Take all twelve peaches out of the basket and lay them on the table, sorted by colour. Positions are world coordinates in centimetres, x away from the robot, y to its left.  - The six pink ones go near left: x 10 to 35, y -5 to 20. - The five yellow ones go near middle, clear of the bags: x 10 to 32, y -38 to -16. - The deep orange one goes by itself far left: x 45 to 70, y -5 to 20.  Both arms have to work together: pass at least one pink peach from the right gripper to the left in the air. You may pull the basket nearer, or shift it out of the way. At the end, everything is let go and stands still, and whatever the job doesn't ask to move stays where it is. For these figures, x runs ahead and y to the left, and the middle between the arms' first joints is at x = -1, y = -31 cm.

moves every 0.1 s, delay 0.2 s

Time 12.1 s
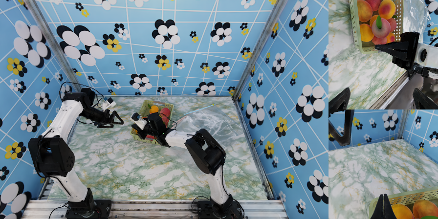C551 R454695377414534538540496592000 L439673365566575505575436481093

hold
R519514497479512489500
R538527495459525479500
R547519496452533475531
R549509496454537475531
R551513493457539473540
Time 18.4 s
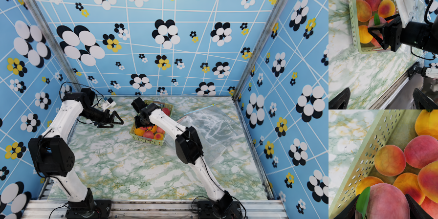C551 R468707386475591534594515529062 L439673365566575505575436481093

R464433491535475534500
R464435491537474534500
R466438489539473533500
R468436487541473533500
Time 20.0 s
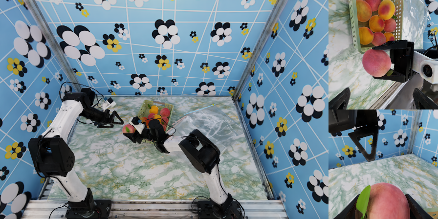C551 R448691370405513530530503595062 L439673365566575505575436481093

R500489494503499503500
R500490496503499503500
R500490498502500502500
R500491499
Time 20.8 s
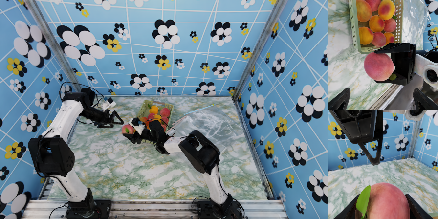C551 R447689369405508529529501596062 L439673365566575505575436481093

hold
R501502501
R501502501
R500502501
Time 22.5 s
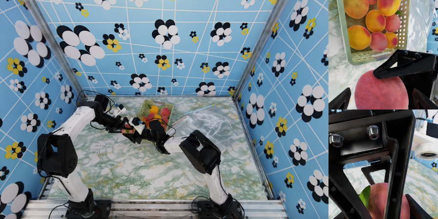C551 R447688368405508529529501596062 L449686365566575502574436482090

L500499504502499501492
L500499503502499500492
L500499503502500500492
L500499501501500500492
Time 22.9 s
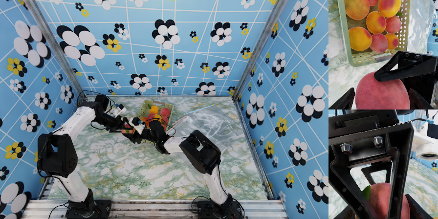C551 R447688368405508529529501596062 L450687366565576503575436482078

L500498501501500500492
L500498500501500500492
L500498500501500500492
L500498500501500500492
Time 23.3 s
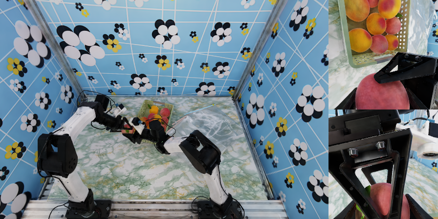C551 R447688368405508529529501596062 L450687367565576504575436481067

L499498500501500500492
L500498500501500500492
L500498500501500500495
L500498500501500500506
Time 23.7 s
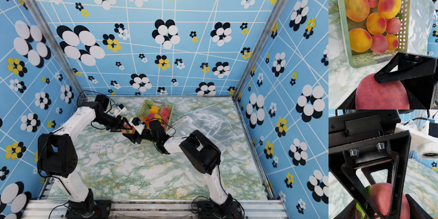C551 R447688368405508529529501596062 L450687367565576504575436481064

L500498500
R500499500500499500530 L500499501501499500500
R500499500500499500530 L500499502
R500499501500500500518 L484500508497489500500
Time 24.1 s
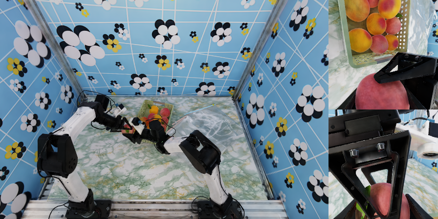C551 R447688368405508529529501596068 L450687367565576504575436481064

L468502513493479501500
R501511500498500496500 L449507499486465500500
R502522498496499492500 L437511483481455500500
R520535505491501482500 L439512467478449498500
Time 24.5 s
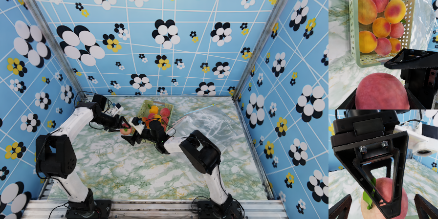C551 R447688368405508529529501596091 L445687368564576510577436492064

R537544512488503473500 L446510465478447497500
R556534520485504467500 L453510468478446495500
R568520525485504465500 L455512470478446493500
R567509522483500466500 L457513471478445491500
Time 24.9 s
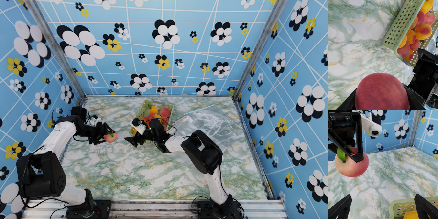C551 R450696369407522529530503595091 L427690359557579523570439536064

R564509513479497466500 L458513471479444490500
R561517505474494467500 L459513472481444489500
R562523499469492468500 L460513473483444488500
R557529511470493474500 L460514474485444487500
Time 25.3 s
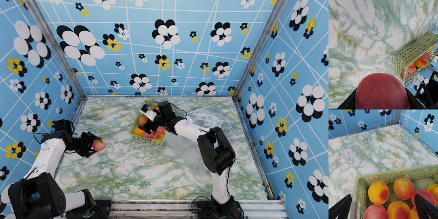C551 R470692384420550533539501592091 L414693348545581537533446578064

R554536521470495478500 L460515474487443487500
R541546521475496484500 L459516474490443486500
R527549517480496489500 L458517475492443486500
R514542498483495493500 L455521476495444487500
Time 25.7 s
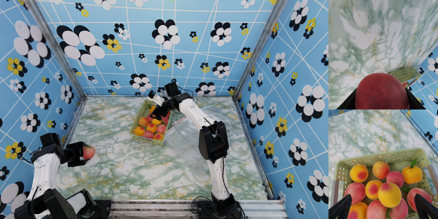C551 R486687398434571525539505592091 L401696339529583548479456588064

R505531487486495496500 L454524477498446488500
R503521481488496498500 L461531477498454490500
R501513485491497500500 L468536479499462491500
R500512488493497501500 L480534486499475493500
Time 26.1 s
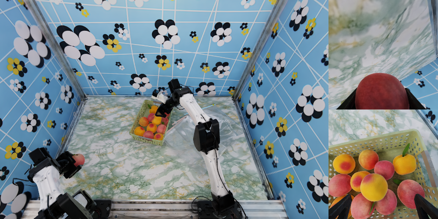C551 R493696406441579517540511591091 L386704329505583556425467557064

R499511489493497501500 L488530492499484495500
R499511491494498501500 L494524497498492496500
R500510494495499500500 L498522497497495496500
R500509497497499500500 L499515497498497497519
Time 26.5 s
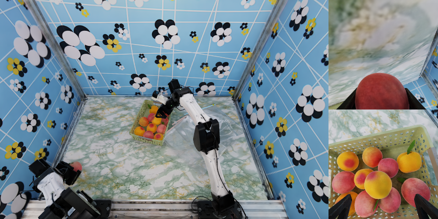C551 R493696404440579513538514591091 L381714324497584555411473536064

R501506499 L499510497498497498519
R500503500 L499505498499498498512
L499504498498498498500
L500505497498498498500
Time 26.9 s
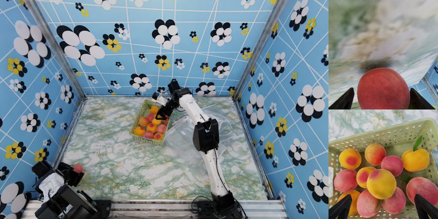C551 R493699402440580509537518591091 L381718323497584554410475535082

R500498502 L501505497498498498500
R500499501 L501505497498499498500
L501504497498499498500
L501502498
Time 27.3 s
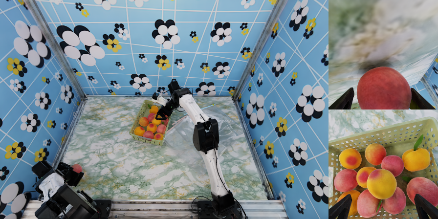C551 R493699402440580509537518591091 L381718323497584554409475534082

hold
hold
hold
hold
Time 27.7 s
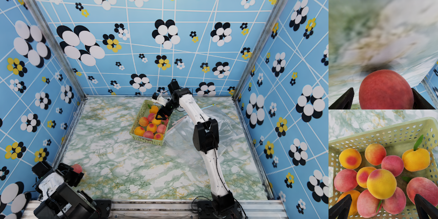C551 R493699402440580509537518591091 L381719323497585553409476534082

hold
hold
hold
hold
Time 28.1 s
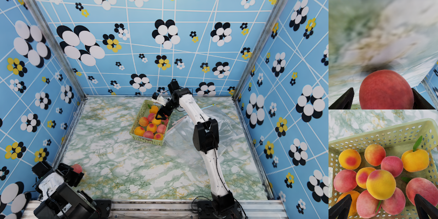C551 R493699402440579509537517591091 L381719323497585552409476534082

hold
hold
R501498500
R501498500
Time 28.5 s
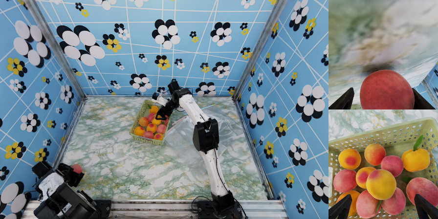C551 R493699402440579509537518591091 L381719323498585552409477534082

R492508502499502500500
R483518503498503499500
R481528502497502499500
R481539498496501498500
R486540497495501497500
R491536498495501497500
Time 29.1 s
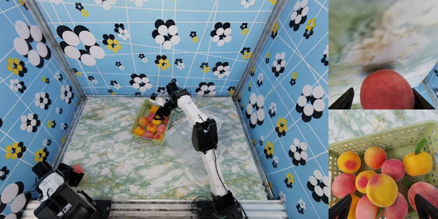C551 R489702402439579509537518591091 L381719323498585552409477534082

R495525501497501497495
R497517502498502498495
R498510502499502498492
R498508502500502498492
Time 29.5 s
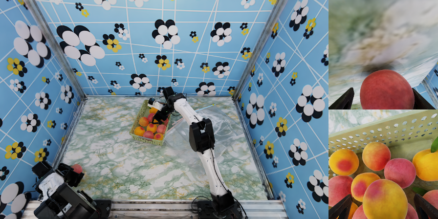C551 R487710401440580505536521591089 L381719323498585552409477534082

R498509501499501498492
R498509500499501498492
R498508500499501499492
R499506500499501499492
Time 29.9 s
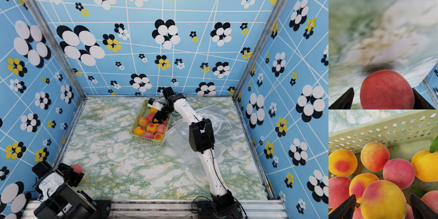C551 R487710402441580506536520591078 L381719323498585552409477534082

R500504501499501499492
R501503500499501499492
R501501500500500500492
R500498500500500500492
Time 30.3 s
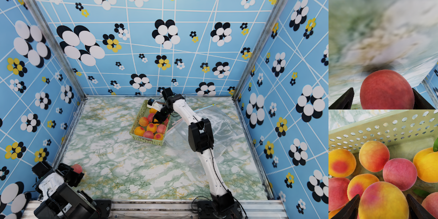C551 R486712401442581505538521590065 L381719323498585552409477534082

R500498500500500500492
R500498500500500500492
R500498500500500500495
R500497500500500500495
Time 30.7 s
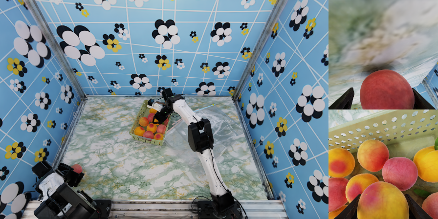C551 R486713401442581505538521590061 L381719323498585552409477534082

R500498500500500500506
hold
hold
R507487496498502499500 L509504494497500495500
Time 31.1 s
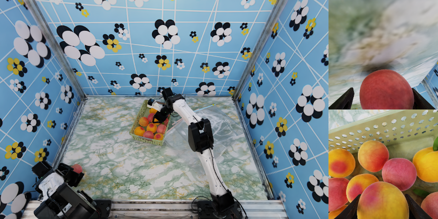C551 R486712401442581506538521590061 L381719323497585552409477534082

R513474493497504497500 L518508487493500490500
R511448492502507497500 L519495480492498491500
R506424493509509499500 L518482475493495493500
R495424470510507498500 L513458488496502503500
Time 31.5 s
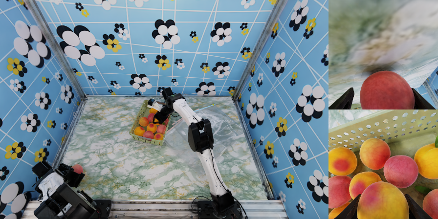C551 R488711400444583504540523589061 L383719321500586550408481534082

R483434445509505497500 L512445500497510509500
R474462423506502495500 L529456521494528509500
R469484420505502495500 L542474533491540508500
R471496425507502496500 L555495540486545507500
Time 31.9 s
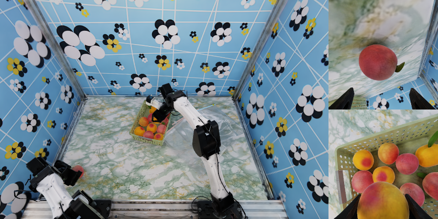C551 R486694387448585510545517588061 L385703322495585552412472539082

R473497432509504497500 L554503542484544509500
R470492436512503501500 L551502547486540514500
R466487438514502504500 L548500550490536517500
R463491439514500508500 L546498552493531520500
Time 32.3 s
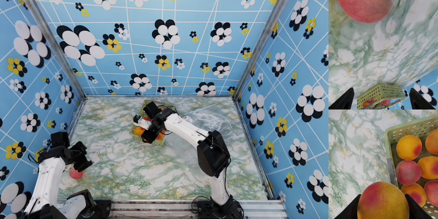C551 R476696357456590508542512590061 L405698337515591538447475581082

R461496439513498510500 L545497554496527521500
R468514447511498509500 L544498554496523522500
R474528456509499508500 L543500551496520522500
R487535477507502506500 L542502547495517522500
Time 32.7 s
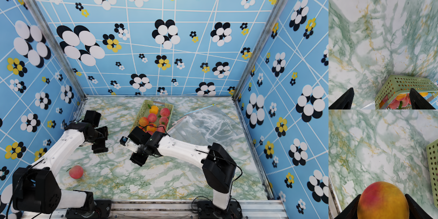C551 R465699331455588512534505594061 L425696355512596526485476596082

R494536494505505505500 L541502545495516523500
R495529506505505506500 L541503545495514522500
R496526509504505505500 L542505545495512521500
R498520507503504503500 L540510547498509517500
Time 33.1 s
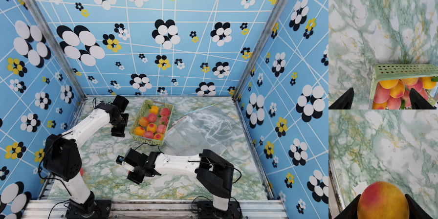C551 R463713318455588513531502595061 L444694375500597525509475596082

R499515507503503503500 L537515548500508514500
R499509506502502503522 L523525536499505512500
R500506505502502502522 L512533525498503510500
R500502505502502502513 L498530507495502510500
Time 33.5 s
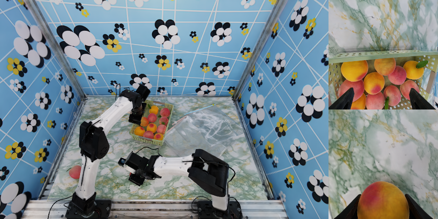C551 R463720319455588515534501594065 L463693396494595531520471594082

R500500505502502502500 L494522500495502508500
R501500505502501502500 L493513497496502507500
R501501504 L494510497497502506500
R501501504 L495512497497502506500
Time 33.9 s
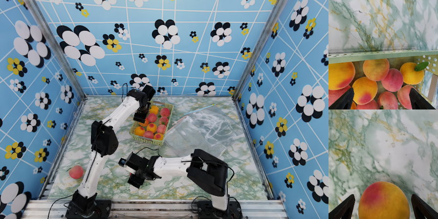C551 R463721319455588515534501594082 L465699400490595530522473594082

R501499502 L495513497497502506500
R499498502 L496513497497502505500
R500498501 L497511498498501503500
R500498501 L498507498
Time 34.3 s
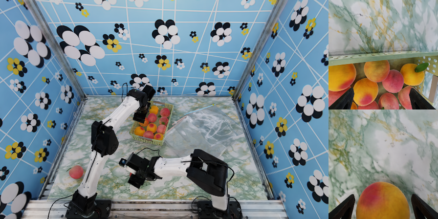C551 R463722320454587516535501594082 L464699400488595529523474594082

R501498500 L499504498
R501498500
R500498500
R500498501 L501498501
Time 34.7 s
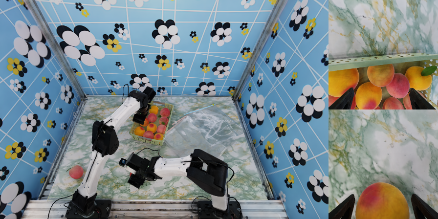C551 R463722320454587517535500594082 L463702399486595527525477594082

R500497501 L501497501
R500497501 L501497501
R500497500 L501497501
R500498500 L501496501
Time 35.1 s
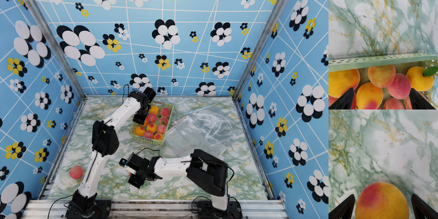C551 R463722320454587517535500594082 L463702399485595527525477594082

R500498500 L501496501
R500498500 L501496501
R508486496499500498500 L503508505501501500500
R517475493498500496500 L506520508501502500500
R528456497500502500500 L504531510500501500500
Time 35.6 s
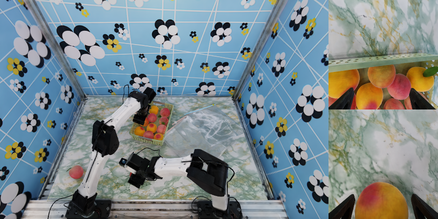C551 R463722320454587517535500594082 L463702399486595527525477594082

R534445502502504505500 L501541510498501501500
R552453511503509508500 L498544509497500502500
R567468516503513507500 L496544507496500502500
R577486519503517505500 L496538504496500502500
